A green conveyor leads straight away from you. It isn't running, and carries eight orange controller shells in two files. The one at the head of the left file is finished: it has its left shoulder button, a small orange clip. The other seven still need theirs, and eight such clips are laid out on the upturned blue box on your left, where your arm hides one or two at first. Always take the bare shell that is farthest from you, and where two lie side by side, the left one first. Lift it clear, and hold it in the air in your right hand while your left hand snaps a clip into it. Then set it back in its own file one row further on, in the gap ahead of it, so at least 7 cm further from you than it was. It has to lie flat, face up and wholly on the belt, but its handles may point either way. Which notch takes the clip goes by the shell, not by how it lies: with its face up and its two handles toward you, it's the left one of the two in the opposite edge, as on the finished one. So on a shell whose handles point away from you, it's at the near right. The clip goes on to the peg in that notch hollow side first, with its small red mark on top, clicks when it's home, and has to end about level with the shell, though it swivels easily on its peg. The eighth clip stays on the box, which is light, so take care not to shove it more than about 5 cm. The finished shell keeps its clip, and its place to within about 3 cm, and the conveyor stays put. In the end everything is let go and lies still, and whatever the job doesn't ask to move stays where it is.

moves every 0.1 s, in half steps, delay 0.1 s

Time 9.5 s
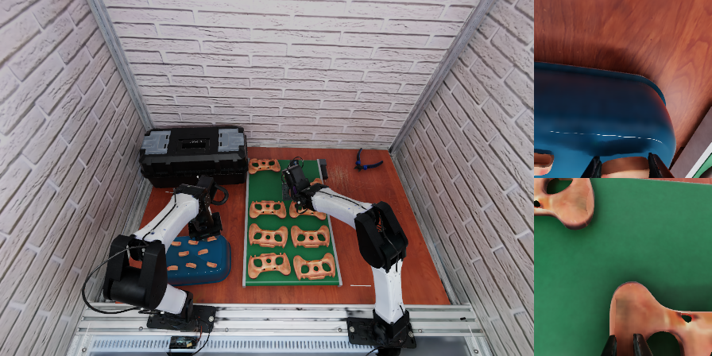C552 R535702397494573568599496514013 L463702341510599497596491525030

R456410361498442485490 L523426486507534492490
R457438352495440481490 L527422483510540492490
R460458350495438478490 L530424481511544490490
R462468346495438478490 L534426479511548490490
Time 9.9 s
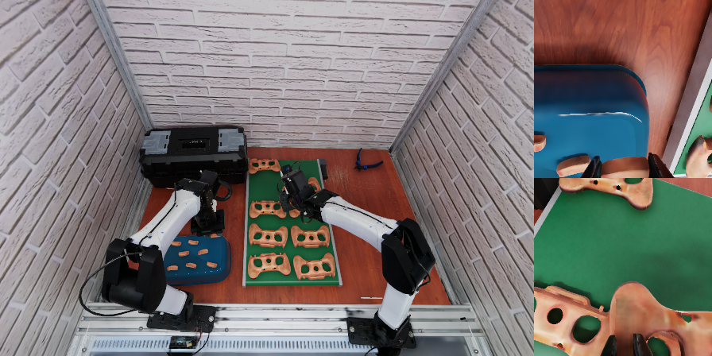C552 R527692376481576562590488542013 L468694340513599498599487507030

R462468346495438478490 L537430478511550490490
R464468347495440481490 L540434477511552490490
R466470348495440481490 L541436478513552489490
R470474346495440481490 L543438479513552489490
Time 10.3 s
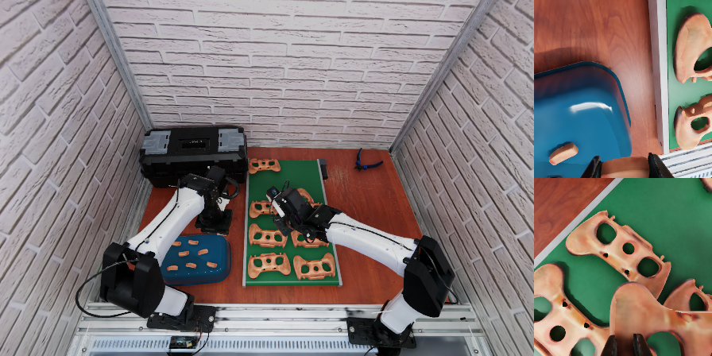C552 R520689353471581551571482568013 L475688339517598498596483480030

R471476347495442481490 L546440481513552489490
R474478346494442480490 L548442482513552487490
R479478347494442480490 L550446483512550488490
R480478348494442480490 L550450483512550488490
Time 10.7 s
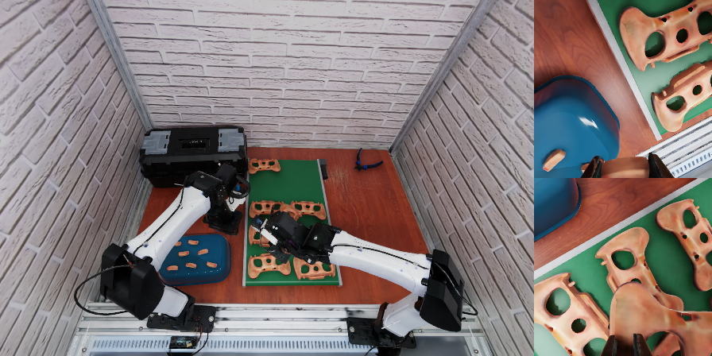C552 R513688329467586538544479587013 L483682337522598499587480454030

R483472363494448482490 L552454485509550489490
R480464378496452488490 L552456485509550489490
R487464413497466493490 L550454486509552489490
R495472436497474493490 L552454485510552487490
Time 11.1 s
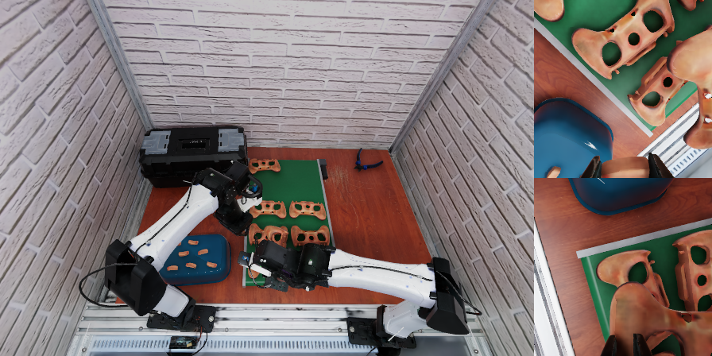C552 R508686309466590526518479596013 L492678336525597497571479433030

R503480464498486496490 L552452485510552487490
R505484480499492497490 L550454483510552487490
R505488489 L550454483510552487490
R502488489 L550454483510552487490
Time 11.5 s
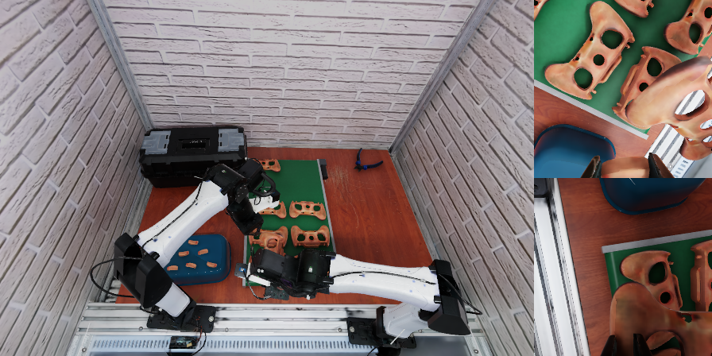C552 R509685305468592524513479597012 L501673335529595494550480415030

R499486490 L545456480510552487490
R498484492 L541460478510552487490
R497486493 L532468475509552489490
R499488497 L527472472509552489490
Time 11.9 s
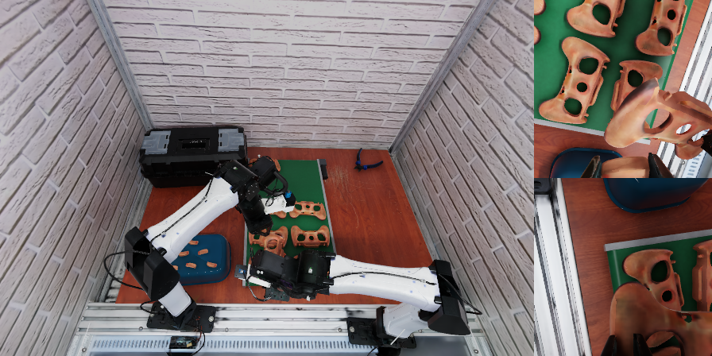C552 R508685305468592524512479597012 L508670333532594491525483405030

R501492498 L518480471509550489490
R501492498 L510482471507546488490
R500492500 L504486474507540488490
R500492500 L499490474506534490490
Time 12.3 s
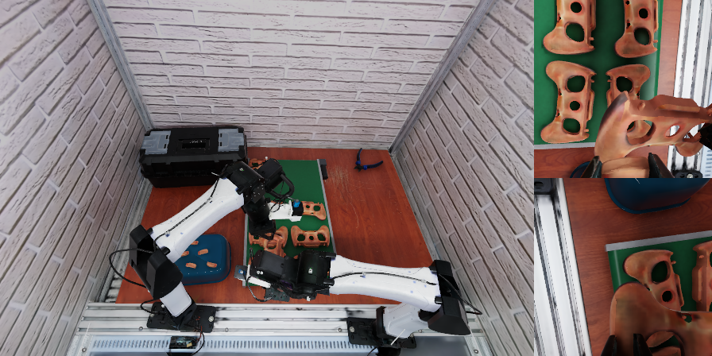C552 R508685304468592524512479597012 L511670331532594488502486401030

R500492500 L496492476503526490490
R500494500 L496486479503520490490
R500496500 L498476485503512490490
L498472487503508490490
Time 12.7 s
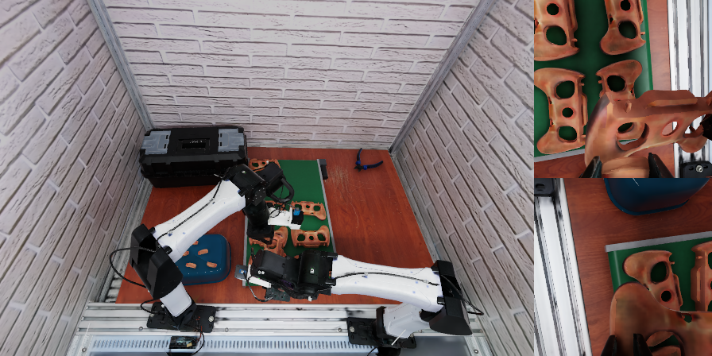C552 R508684304467591524512479597012 L510672329531594484492486401030

L499472490503504490490
L499472490503504490490
L499472490503502490490
L499472490502502492490
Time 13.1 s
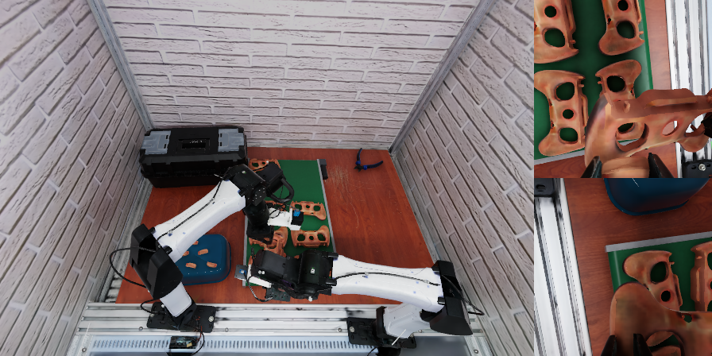C552 R508683304467591524512479597012 L510672328531594484490486401030

L499474490502500492490
L500480493501500494490
L501486498
L500494500
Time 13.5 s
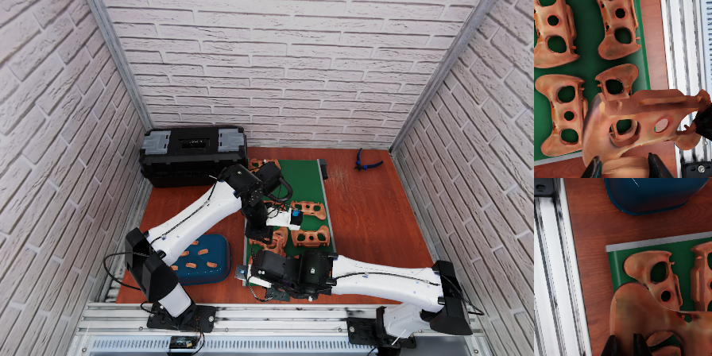C552 R508683304467591524512479597012 L510669327535593485489488401030

hold
hold
hold
L508498498
L516496496502500501490
